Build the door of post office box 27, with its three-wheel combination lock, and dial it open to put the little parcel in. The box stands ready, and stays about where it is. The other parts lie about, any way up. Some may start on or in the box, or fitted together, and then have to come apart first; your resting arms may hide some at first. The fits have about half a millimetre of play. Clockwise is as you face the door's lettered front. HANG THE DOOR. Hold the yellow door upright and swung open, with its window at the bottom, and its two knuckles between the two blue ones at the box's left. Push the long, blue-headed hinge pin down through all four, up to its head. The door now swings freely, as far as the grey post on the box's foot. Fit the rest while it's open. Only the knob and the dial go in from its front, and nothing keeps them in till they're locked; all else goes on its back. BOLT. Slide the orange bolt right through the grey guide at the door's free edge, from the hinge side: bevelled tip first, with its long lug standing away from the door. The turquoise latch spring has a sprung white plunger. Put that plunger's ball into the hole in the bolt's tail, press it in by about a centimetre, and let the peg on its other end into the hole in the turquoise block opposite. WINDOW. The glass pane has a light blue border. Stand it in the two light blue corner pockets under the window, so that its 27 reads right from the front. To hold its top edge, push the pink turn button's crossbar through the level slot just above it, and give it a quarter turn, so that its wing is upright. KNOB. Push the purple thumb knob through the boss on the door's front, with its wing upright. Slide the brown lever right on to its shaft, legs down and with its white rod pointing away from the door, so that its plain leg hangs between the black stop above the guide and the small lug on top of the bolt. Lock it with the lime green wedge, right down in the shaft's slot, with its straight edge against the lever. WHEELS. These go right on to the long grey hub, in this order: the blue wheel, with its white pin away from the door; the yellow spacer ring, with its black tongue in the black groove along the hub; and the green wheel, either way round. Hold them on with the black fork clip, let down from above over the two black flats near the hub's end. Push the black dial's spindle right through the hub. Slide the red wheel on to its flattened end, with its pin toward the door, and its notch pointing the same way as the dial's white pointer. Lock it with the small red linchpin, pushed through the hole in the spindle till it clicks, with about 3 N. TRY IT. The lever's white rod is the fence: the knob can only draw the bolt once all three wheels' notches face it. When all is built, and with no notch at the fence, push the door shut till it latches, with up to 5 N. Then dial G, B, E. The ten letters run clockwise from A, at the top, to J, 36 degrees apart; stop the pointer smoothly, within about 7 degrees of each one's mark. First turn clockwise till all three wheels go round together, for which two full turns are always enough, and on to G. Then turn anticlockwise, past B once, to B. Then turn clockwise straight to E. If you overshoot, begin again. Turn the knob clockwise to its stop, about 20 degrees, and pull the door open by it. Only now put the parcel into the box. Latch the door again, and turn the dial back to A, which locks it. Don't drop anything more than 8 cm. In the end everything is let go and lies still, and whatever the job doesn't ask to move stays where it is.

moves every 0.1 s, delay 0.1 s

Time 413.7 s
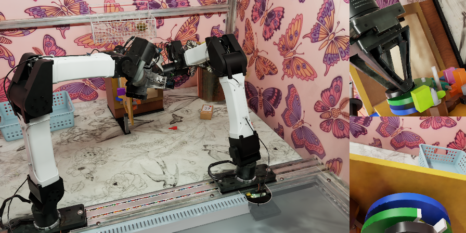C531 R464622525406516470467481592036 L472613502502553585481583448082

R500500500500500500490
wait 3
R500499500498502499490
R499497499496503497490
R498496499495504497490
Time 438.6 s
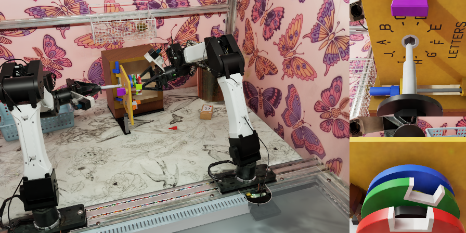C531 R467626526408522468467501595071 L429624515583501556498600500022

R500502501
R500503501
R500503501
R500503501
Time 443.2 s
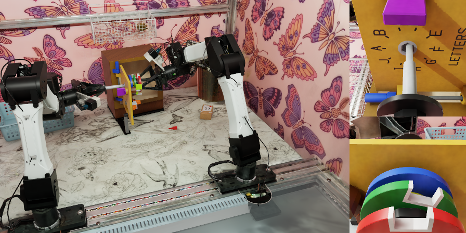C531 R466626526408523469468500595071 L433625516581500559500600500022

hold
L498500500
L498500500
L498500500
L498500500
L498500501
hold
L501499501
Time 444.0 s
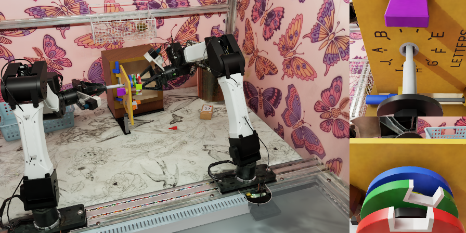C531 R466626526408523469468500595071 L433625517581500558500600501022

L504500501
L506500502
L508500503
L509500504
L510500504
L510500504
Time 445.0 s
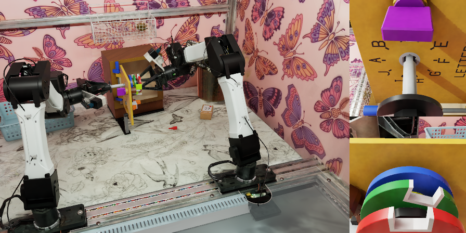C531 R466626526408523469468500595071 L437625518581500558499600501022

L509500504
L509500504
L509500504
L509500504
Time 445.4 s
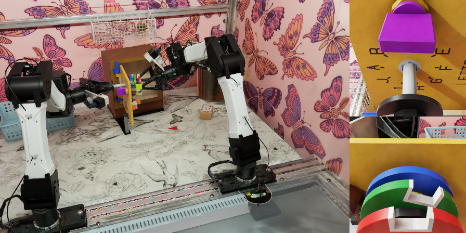C531 R466626526408523469468500595071 L440625519582500558499600501022

L510500504
L509500504
L509500505
L509500505
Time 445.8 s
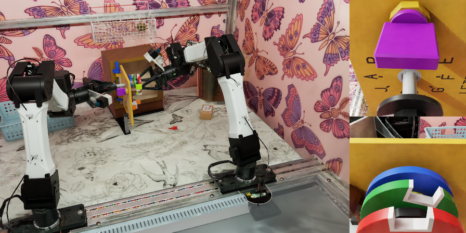C531 R466626526408523469468500595071 L443625520582500558499600501022

L509500504
L509500504
L509500504
L509500504
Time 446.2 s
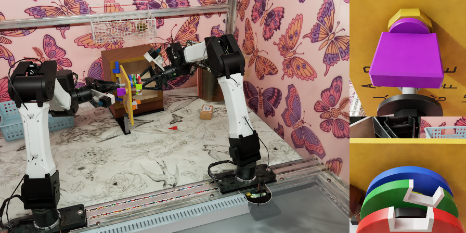C531 R466626526408523469468500595071 L444625521582500558499600501022

L511500506
L514500506501499499500
L514500507
R500500500 L500500500500500500500
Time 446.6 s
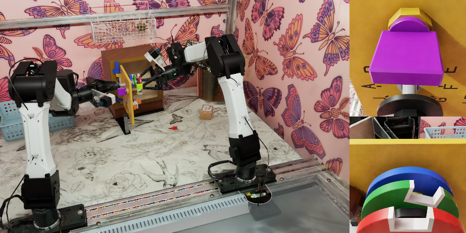C531 R467626526408523469468500595071 L445625521582500558499600501022

hold
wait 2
L499501498
L498502497
L498502497
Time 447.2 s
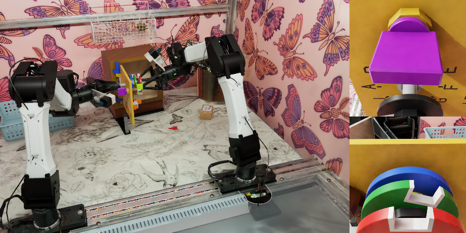C531 R467626526408523469468500595071 L445625521582500557499600501022

L499502497
L502502497502500501500
L505501498504500501500
L507501499507500503500
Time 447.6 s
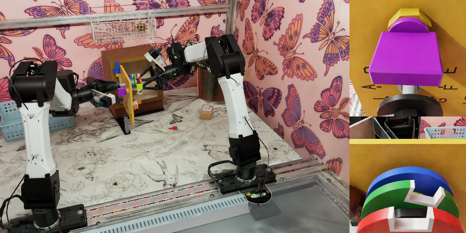C531 R467626526408523469468500595071 L445625521582500557499600501022

L508501501510500504500
L510501501508500503500
L511501502504500501500
L513501502498500499500
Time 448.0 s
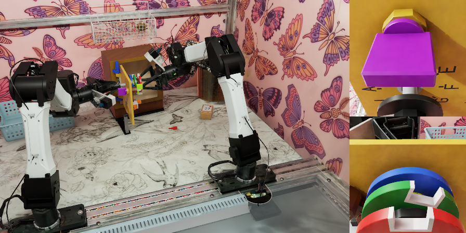C531 R467626526408523469468500595071 L445625521582499557497600506022

L515502503494500497500
L516502504491500496500
L517502504488500495500
L518502505491500497500
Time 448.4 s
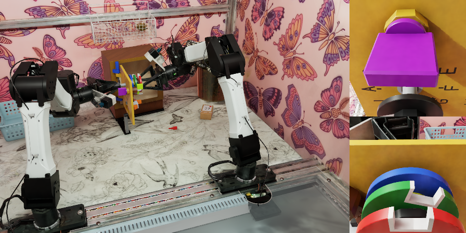C531 R467626526408523469468500595071 L446625521582499557499600503022

L519502505494499498500
R499501499 L517501505499499500500
L511501503503499501500
L507501502
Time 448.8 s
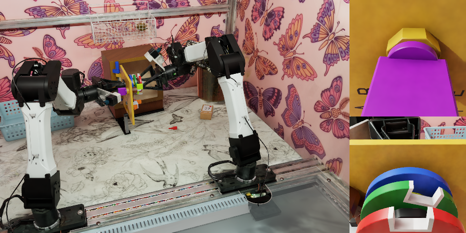C531 R467626526408523469468500595071 L450625522582501558500600498022

L507501501
L507501501
L506501501
L506501501
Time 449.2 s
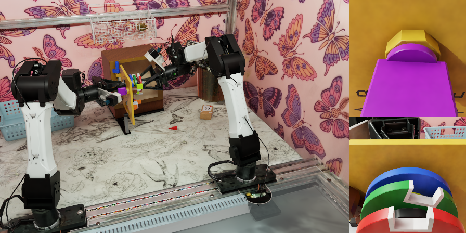C531 R467626526408523469468500595071 L450625522582501558500600499022

L505501501
L504501501
L504501500
L503501500
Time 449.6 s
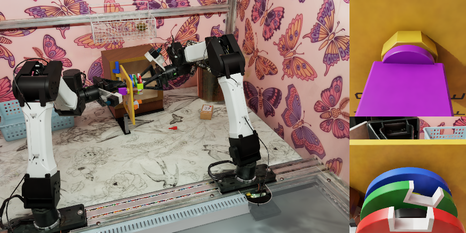C531 R467626527408523469468499595071 L451625523581500558499600501022

L503501500
R499500499 L500500500
R499499499 L498500500500499500500
R499499499500500500514 L498500500500499500520
R499499499500500500510 L498500500500499500520
R500499500500500500506 L497500499499500500513
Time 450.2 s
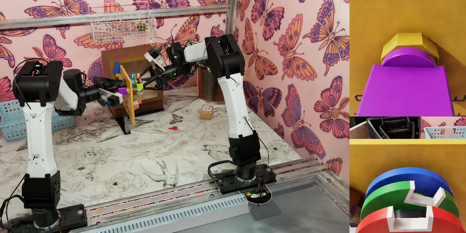C531 R466627525408523468467500594083 L452625523581499558499600502041

R504497504 L494501499
R504496504 L494501499
R503496503 L496501499
R503496504 L497501499
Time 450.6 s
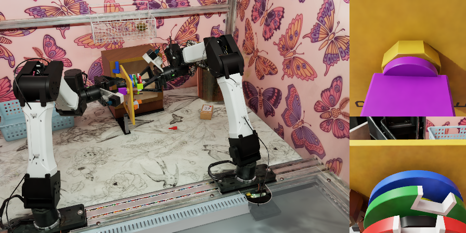C531 R466627525408524467467501594082 L452625523581499558499600502042

R503496503 L497501499
R504496503 L496501498
R504496502 L496500496
R508495503 L493500492
R512494504 L489500488
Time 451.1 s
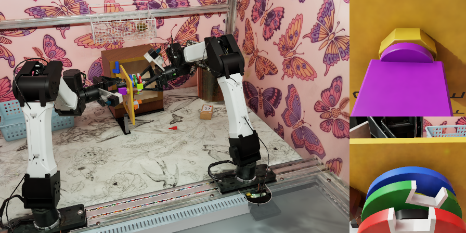C531 R467626526408524469468501595082 L450625523581500559499600501042

R519496505501500499510 L485500484
R524501504500501498510 L483495481
R527512501499503494495 L487491482502502500500
R528520498498504490495 L490492483503502500500
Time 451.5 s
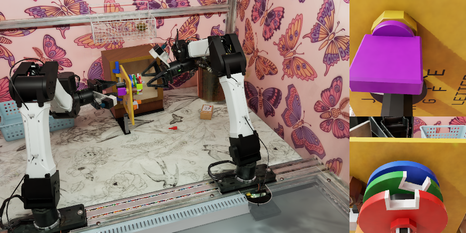C531 R473624529407525472470498595089 L444627520580502560499600498042

R528530494499507484495 L497493487503503500500
R530536491499509480495 L501494490503502500500
R531538489501511477495 L502493493503502500500
R531534492504512476495 L502493493503501500500
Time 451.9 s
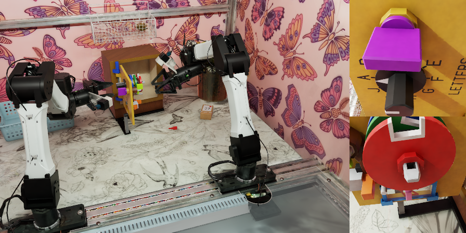C531 R483635528411540478479507598080 L442627518581501559500600499042

R530533495505512476495 L502493494
R530535498505513476495 L502493494
R522525500504510482495 L502493495
R523526500504511482495 L502494497
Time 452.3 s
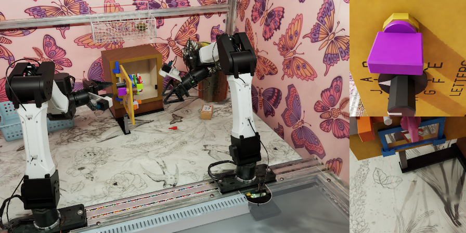C531 R490645526420558487490508599074 L442626517581501559499600500042

R525527500505511481495 L501498498
R521521499504509485495 L501501499
R521520501504509485495
R520519502505509486495
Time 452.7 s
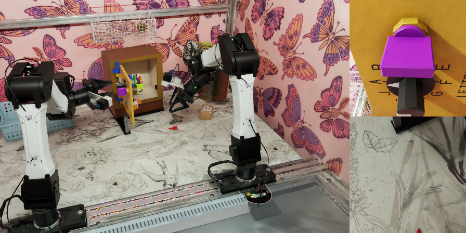C531 R497654525431572494501508600066 L443625516581500558499600502042

R520519500505509486495
R515513500504507489495
R512510502504506491495
R510508501504505492495
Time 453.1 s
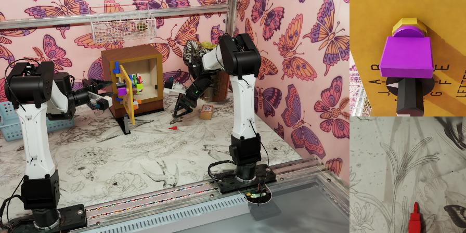C531 R501659525440580499508507599060 L443625516581500558499600502042

R510508498504505493495
R509507497503504493495
R508505498504503494495
R505502499503502496495
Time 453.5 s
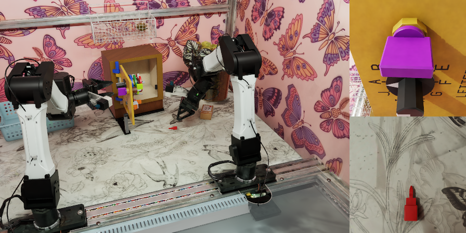C531 R505663525446584503513505599053 L443625516581500558499600502042

R505502498503502496495
R505502498503503496495
R505503497503503496495
R503501497503502497495
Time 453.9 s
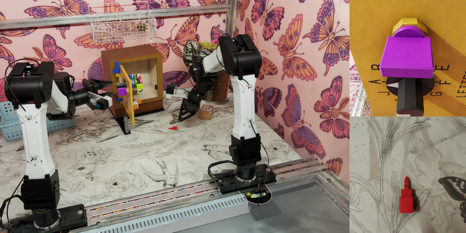C531 R507665525450586504515504599046 L443625516581500558500600501042

R501499498503501499495
R499497498503500500495
R499497497502500500495
R499496497502500500495
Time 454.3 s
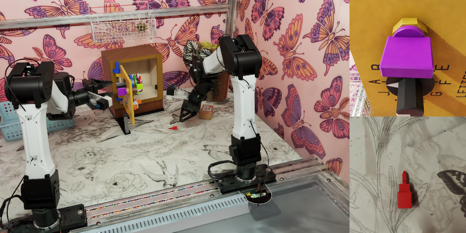C531 R507666525452587506517503599039 L443625516581500558500600501042

R499496496502500500495
R498496497502499500495
R498498498501499500495
R499500500501500500495
